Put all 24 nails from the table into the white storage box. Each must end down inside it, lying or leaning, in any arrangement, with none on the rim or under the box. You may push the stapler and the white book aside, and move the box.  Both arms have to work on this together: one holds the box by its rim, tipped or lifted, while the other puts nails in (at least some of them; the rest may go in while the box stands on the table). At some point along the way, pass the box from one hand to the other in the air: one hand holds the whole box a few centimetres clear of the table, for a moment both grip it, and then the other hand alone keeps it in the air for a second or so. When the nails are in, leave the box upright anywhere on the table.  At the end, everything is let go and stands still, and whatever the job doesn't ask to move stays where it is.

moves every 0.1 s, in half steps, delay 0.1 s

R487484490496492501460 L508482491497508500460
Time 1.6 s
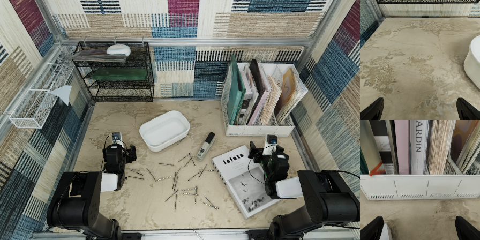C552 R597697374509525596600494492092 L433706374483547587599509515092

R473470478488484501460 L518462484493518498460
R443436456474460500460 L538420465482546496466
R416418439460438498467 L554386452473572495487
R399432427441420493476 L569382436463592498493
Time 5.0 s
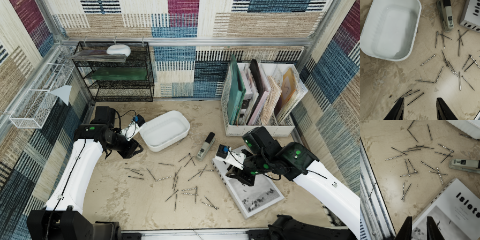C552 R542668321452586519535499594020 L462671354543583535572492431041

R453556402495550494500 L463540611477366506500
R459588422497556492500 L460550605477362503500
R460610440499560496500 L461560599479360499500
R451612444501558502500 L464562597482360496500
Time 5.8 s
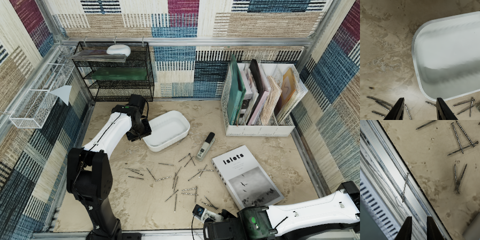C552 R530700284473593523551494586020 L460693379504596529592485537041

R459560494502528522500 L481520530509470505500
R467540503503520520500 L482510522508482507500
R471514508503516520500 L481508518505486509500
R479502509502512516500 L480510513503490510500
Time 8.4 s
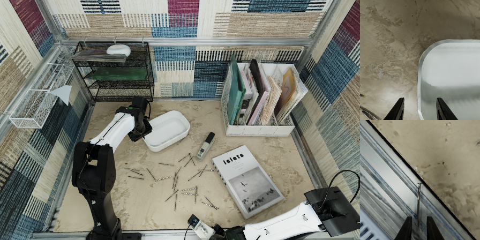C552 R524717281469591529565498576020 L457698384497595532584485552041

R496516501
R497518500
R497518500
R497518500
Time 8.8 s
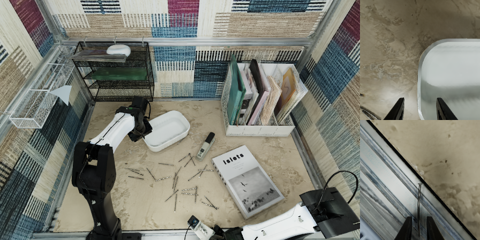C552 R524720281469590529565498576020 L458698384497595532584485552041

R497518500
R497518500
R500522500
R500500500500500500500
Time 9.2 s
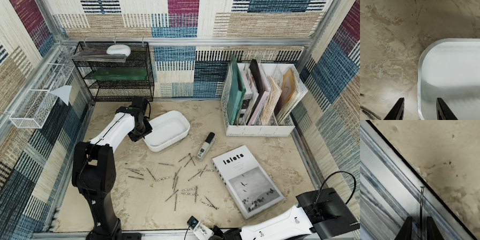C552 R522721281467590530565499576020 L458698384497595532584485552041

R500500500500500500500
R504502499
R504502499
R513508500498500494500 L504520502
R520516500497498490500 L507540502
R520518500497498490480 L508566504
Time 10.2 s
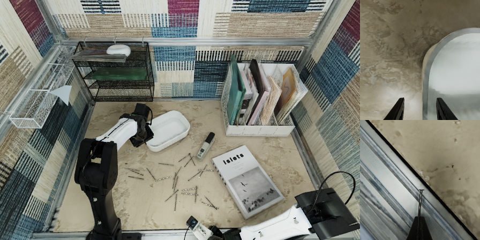C552 R521721281465589530566500576002 L458710383497595530585487552041

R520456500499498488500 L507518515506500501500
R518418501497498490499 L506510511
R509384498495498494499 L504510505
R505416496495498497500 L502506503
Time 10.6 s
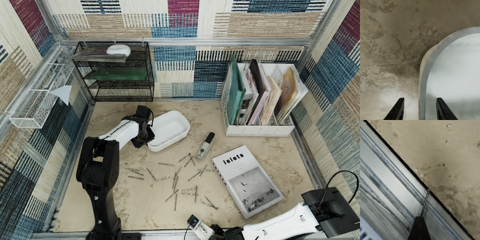C552 R522715281468590530565498576000 L459712384497595531585485551041

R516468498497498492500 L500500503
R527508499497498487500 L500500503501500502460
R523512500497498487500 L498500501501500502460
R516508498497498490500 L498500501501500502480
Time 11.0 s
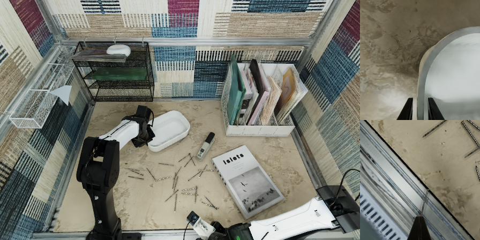C552 R522707281466589530566499576000 L459712385498595532585485551012

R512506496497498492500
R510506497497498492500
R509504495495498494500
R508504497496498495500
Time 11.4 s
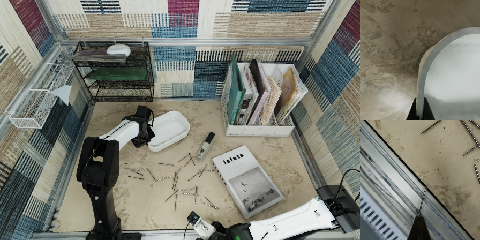C552 R523707281468590530565498576000 L459712385498595532585485551004

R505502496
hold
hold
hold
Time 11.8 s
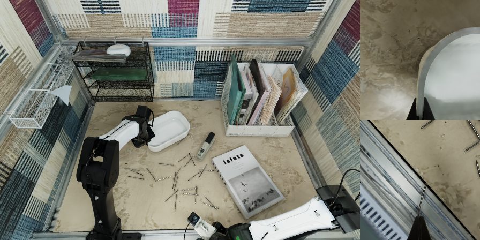C552 R524708280470591528565498576000 L459712385498595532585485551004

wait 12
R499502506501498502520
R501506507501494502520
R501526507501494502515
R502546503
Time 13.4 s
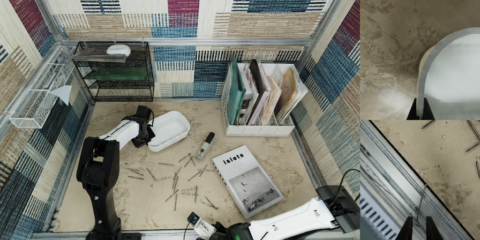C552 R524708281470591528564497577019 L459712385497595532585485551004

R500554500
R496554498
R490544497
R490536497
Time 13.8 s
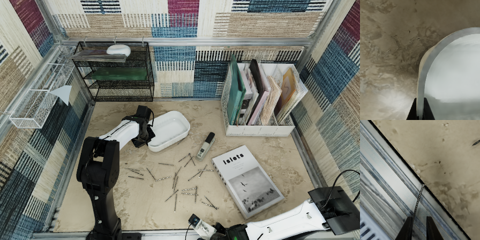C552 R525716281470591529562496578019 L459712385497595532585485551004

R490530497497500505500
R494528499
R497528500
R498526497
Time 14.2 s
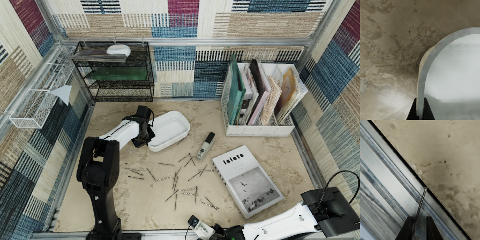C552 R524720281469591528562497578019 L459712385497595532585485551004

R499526496
R500528497
R506528498
R512530499
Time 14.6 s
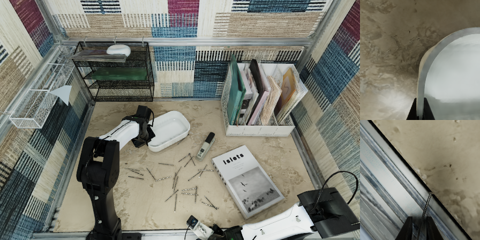C552 R522721281466590528563500578019 L459712385497595532585485551004

R517530499498498491481
R522530498498498491481
R524530499499498488493
R527528499499500488500
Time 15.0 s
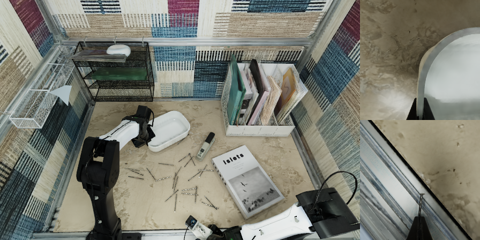C552 R520721281464589528563501578002 L459712385497595532585485551004

R527528499499500488500
R527528499499500488500
R528528501499500488499
R527528499499500488499
R528528501499500488499
R527528499499500488499
R527528502499500488499
R528528501499500488499
R528528501499500488499
R527528499499500488499
R527492499499500488499
R527454499499500488499
R526416500499500488499
R510384500
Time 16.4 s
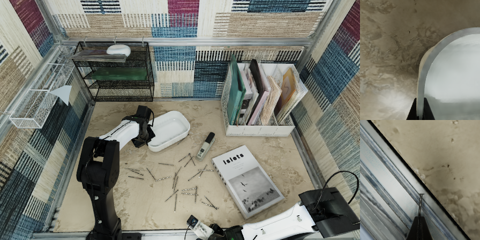C552 R523718282467590528562498578002 L459712385497595532585485551004

R509422498
R521478501498500491499
R530516502499500486499
R523518500499500488499
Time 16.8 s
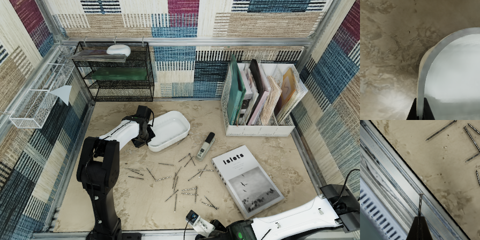C552 R521705281465589528562500578002 L459712385497595532585485551004

R516514498499500493499
R513512497499500493499
R512512499
R512512499
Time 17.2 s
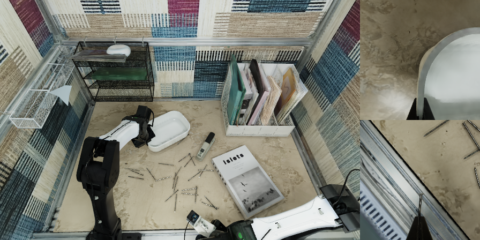C552 R522706281466590528562499578002 L459712385497595532585485551004

R509510498
R507508499
R504506499
hold
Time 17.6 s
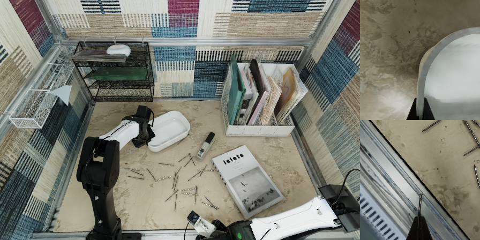C552 R523707281468591528562498578002 L459712385497595532585485551004

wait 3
L502488499
L502476499
L500442500
L500410500
L500390480
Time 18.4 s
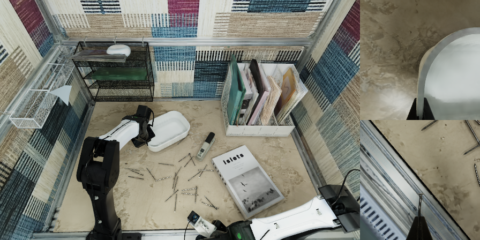C552 R524707281469591528562498578002 L459711384495595531585487551004

L504380463503506495496
L504404421504514492496
L506432394504524492496
R498476501 L505464371501532492496
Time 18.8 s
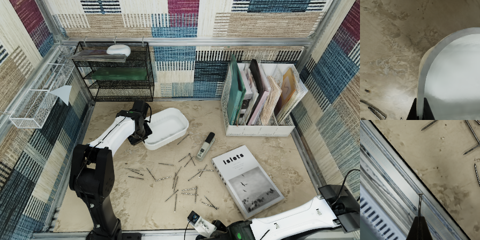C552 R524707281469591528562498578002 L456698377494595531586489550004

R497454502 L510478370500540490496
R492414506498494501499 L516480378503544488496
R485380510497490502499 L519476381504548486496
R475372527496484501499 L519478381504548486496
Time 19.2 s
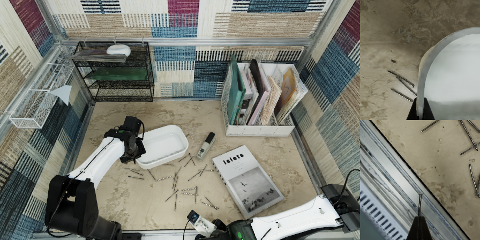C552 R523702281470592527562497579002 L453697354497595530592491537004

R475382545496480495499 L519482381503550488496
R465426568499474488499 L519496378500548487496
R455462579499470486499 L518506377499546488496
R444490584499464483499 L518512387499540488496
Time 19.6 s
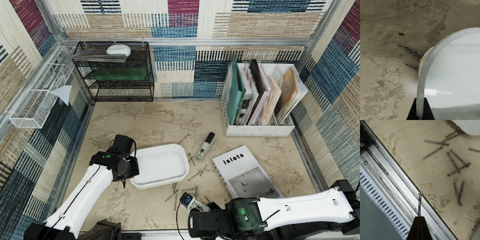C552 R516685290468592524559500580002 L451697335503595532598490519004

R436494583497462487499 L519512398497536487496
R426486584497460492499 L523506429497528487496
R421482585498460497499 L523500449497522487496
R421484585498460497499 L526494472497516487496
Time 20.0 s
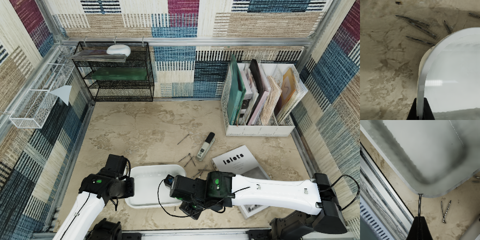C552 R507686306474595519551497586002 L450700320507595531599491506004

R424488585498462497499 L526492485497512487496
R439514568498464497499 L525490493499508486496
R454540551498468497499 L525490496499508486496
R483568514498474497499 L526490497499508486496
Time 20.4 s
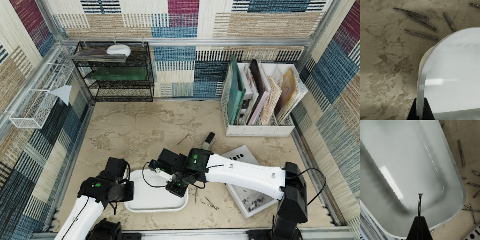C552 R496688321476596514540496592002 L450700318507595530600491503004

R491580489500478503499 L526490497499508486496
R495568481502484506499 L522490498500506487496
R489544483503488510499 L518490501501504489496
R471502495505490516515 L512490503501502492496
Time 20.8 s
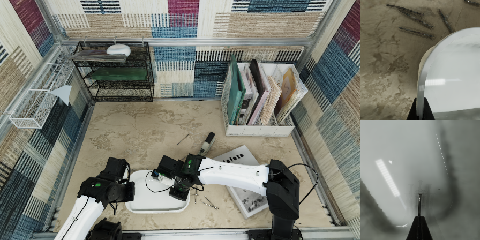C552 R500704320483598510533497594002 L452700317512595528599487501004

R473486501505492516515 L507490505
R486458511504492515512 L504490505
R504438518503492510500 L501492504
R534392537500488503500 L500496503
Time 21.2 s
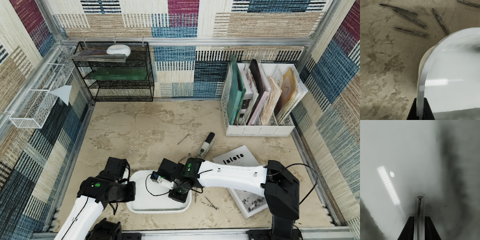C552 R498706320480597510531496595015 L454699317515595528599484500004

R558348554498484497500
R588346576495478491500
R620374578492470483500
R646456569488464471500
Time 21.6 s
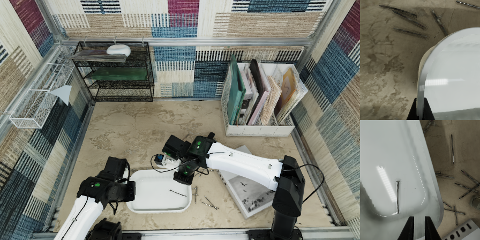C552 R505688332480597510529496596015 L454699317515595529599484500004

R649516561485460468500
R627578548485458468500
R603620541486458473500
R569636532492464481500
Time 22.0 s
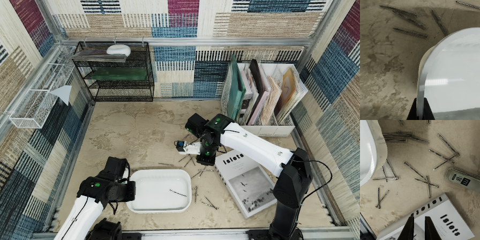C552 R528690344495600502519499598015 L454699317515595529599484500004

R541634536499470488500
R514598534504478499500
R496564531508484504500
R490530526508488507500
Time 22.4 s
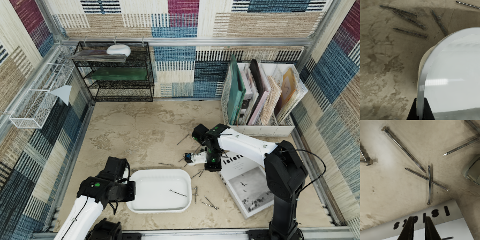C552 R537711347504600496508503600015 L454699317515595529599484500004

R491512517507492505500
R496504511502494503500
R501504504
R504504502
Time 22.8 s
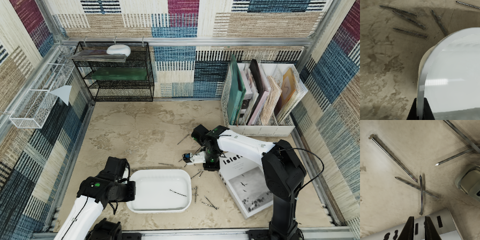C552 R535713349502600500506500600015 L454699317515595529599484500004

R504504499
R503504498
R503502498
hold
